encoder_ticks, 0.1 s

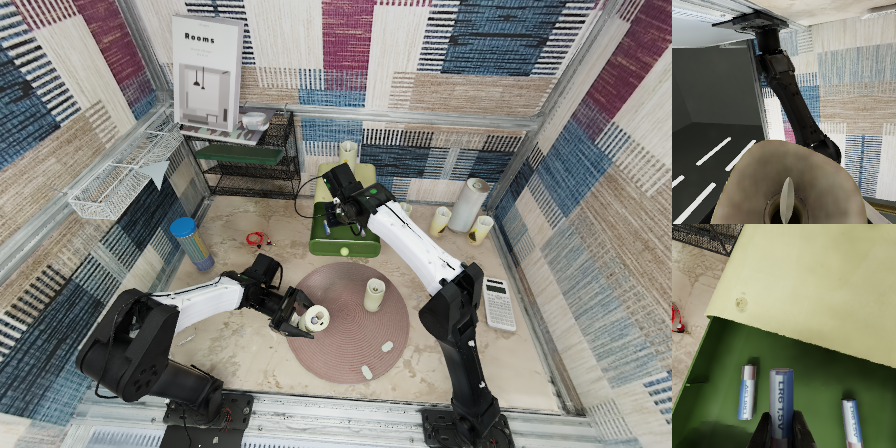R joints 40 125 133 -59 15 18, 454 24 233, 61 20 -76, 30 -95 0, 13. L joints -21 83 39 -27 85 -99, 163 65 164, -32 -94 -7, 93 -33 13, 52. Camera -99 6 817, 66 3 -75, 7 -100 1
2499,3474,3565,1380,2216,2250,13,1808,2993,2488,1740,3013,918,52

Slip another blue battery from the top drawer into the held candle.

2510,3384,3525,1399,2187,2289,0,1808,2993,2488,1740,3013,918,11
